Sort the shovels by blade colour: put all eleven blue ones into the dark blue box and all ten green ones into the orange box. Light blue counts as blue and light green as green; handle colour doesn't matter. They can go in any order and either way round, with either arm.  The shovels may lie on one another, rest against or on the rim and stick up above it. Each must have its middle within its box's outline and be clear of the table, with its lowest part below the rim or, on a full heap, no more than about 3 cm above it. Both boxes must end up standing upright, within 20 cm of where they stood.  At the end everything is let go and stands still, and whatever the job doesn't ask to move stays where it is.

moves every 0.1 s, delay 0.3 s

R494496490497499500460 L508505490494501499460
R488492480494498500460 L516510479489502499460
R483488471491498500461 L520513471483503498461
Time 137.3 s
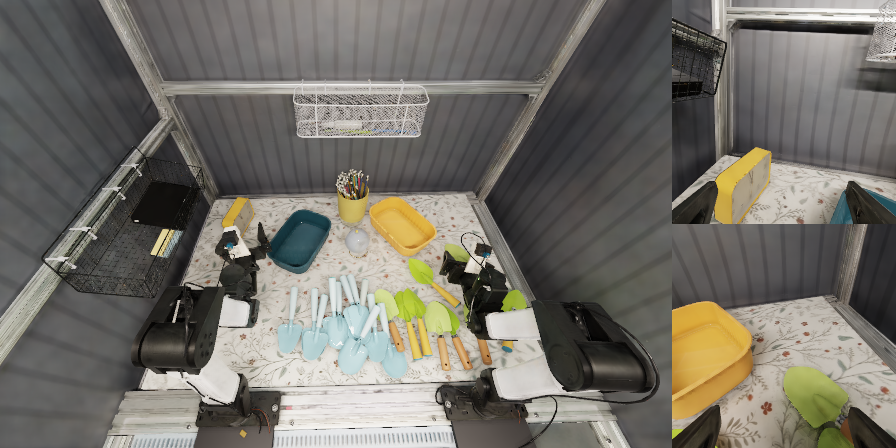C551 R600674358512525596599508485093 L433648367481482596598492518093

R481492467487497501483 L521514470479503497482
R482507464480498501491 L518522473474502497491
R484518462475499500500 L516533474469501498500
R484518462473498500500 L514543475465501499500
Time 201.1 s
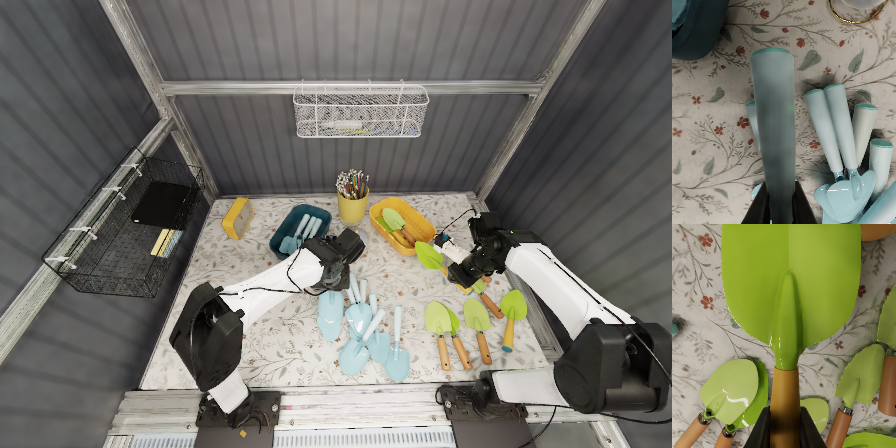C551 R585671337488597520581499558021 L497675335501596527600500497017

R490497540 L491493540500512500490
R490497542503502502490 L492492540501512499490
R490497544503502502490 L492493540501512499490
R489497545504502502490 L491493539500512499490
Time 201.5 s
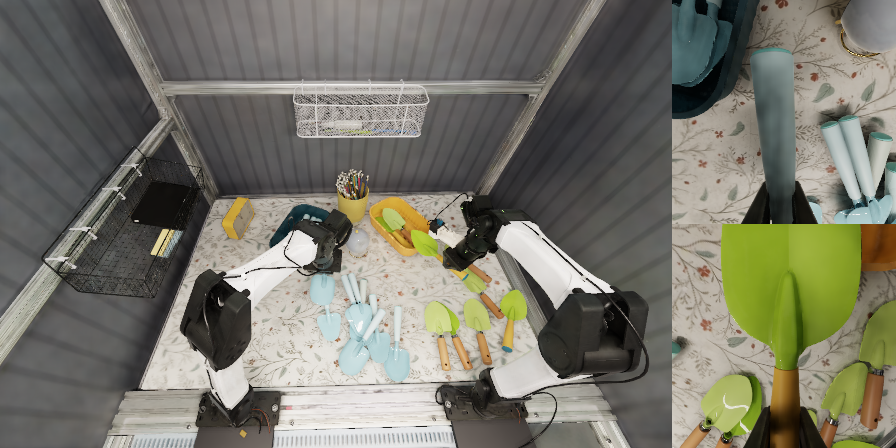C551 R583669347487598517581501558021 L492674347501597525600501491017

R489497546504501502490 L491494540500512499490
R489498544504501502490 L491494539500512499490
R489498544503501502490 L491494538500511499490
R489498543503501502490 L491494538500511499490
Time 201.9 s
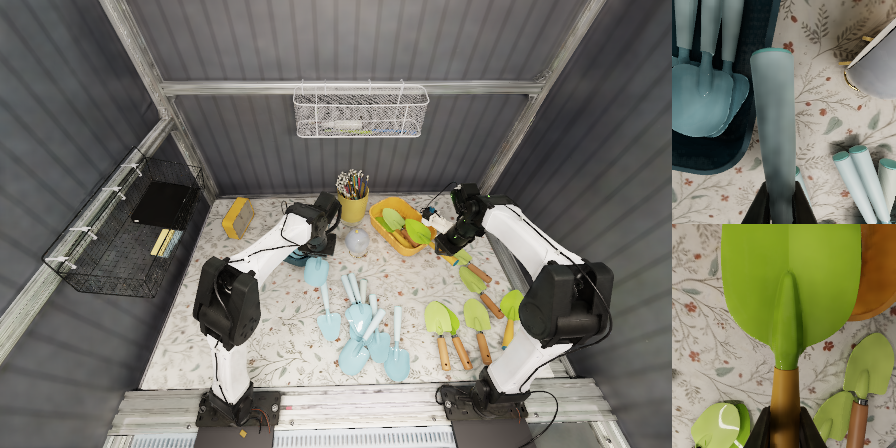C551 R581671360487598517582501557021 L488673361504596526599501483017

R489499543502501502490 L491494537500511499490
R489500541502501502490 L490496537500511499490
R489502540 L489501535499510499490
R489505538 L489506534499509499490
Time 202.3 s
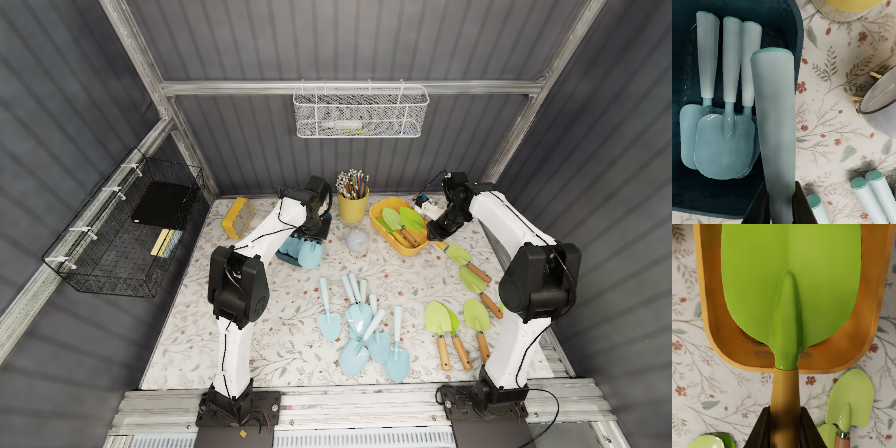C551 R578672374486597520582500557021 L484671375506596527597501475017

R490512534501501502490 L491518526498509499490
R491519528 L493526519498508499490
R493516516 L496522508497506499490
R494516511 L501520505499505499490
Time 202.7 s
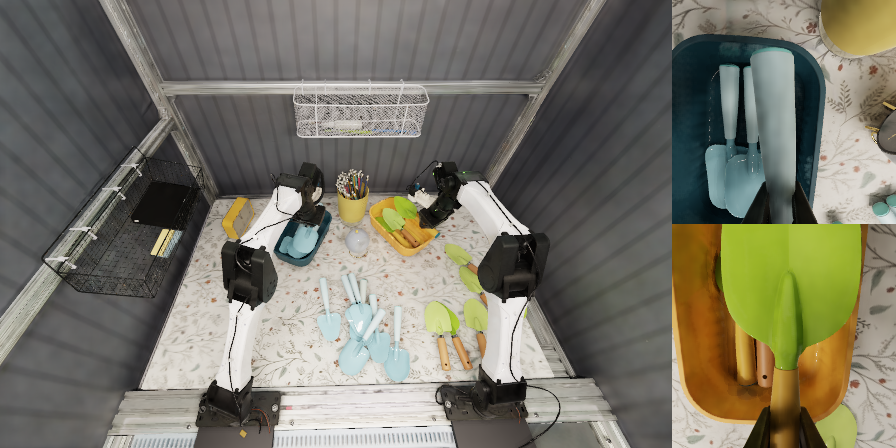C551 R576674388485596522582499557021 L480672388508595529595502468017

R495514507 L503517505501504498490
R495513508 L503518505502503498490
R496515508 L503514505503502497490
R496508509503501501490 L504501508505502496490
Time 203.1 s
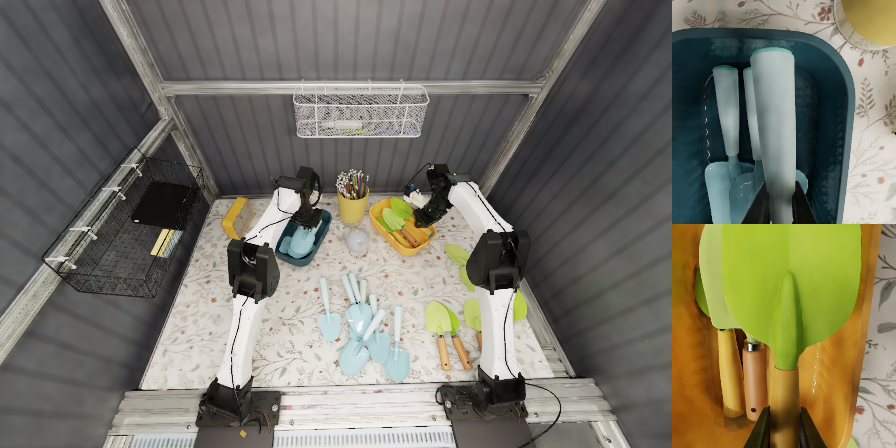C551 R574681393485597520583501556021 L478680390508597524593501464017

R496508508503501501490 L504495509506501496490
R496508506 L504490510507501496490
R497511505 L503492508506501497490
R497510505 L502492506505501497490
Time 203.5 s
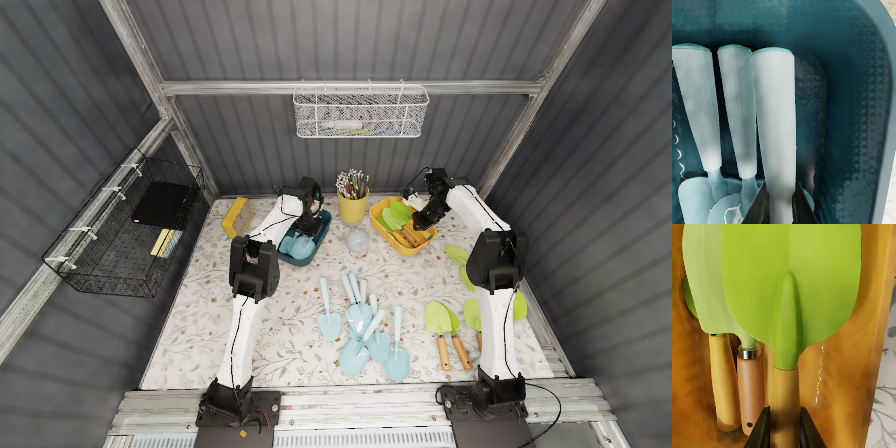C551 R574685393485597520583501556021 L478689389507598521593501462017

R497508506503500501490 L501494504504501497490
R497507506503500501490 L501497504504501498490
R497504506503500501490 L500496505504500498490
R497500506503500501490 L500495505503500499490
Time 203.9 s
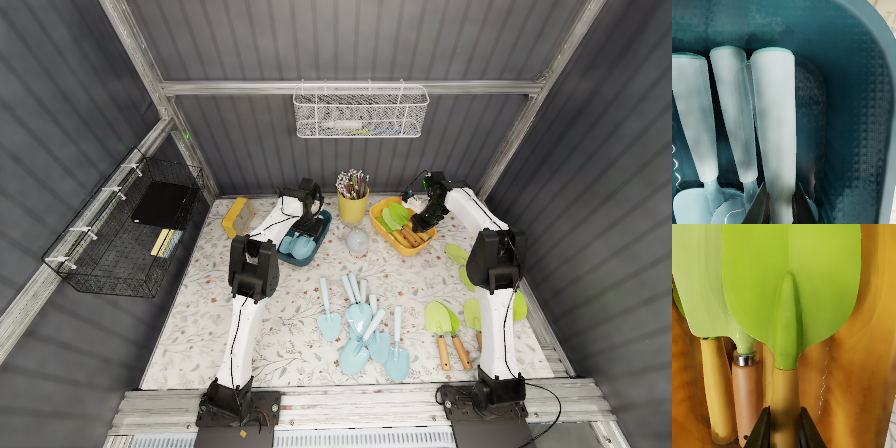C551 R574689393485597520583501556021 L479690390509597523592500462017

R497498505 L499495505503500499490
R497498505 L499495505503500499490
R498498504 L499495505503500499490
R498498503 L499495505503500499490
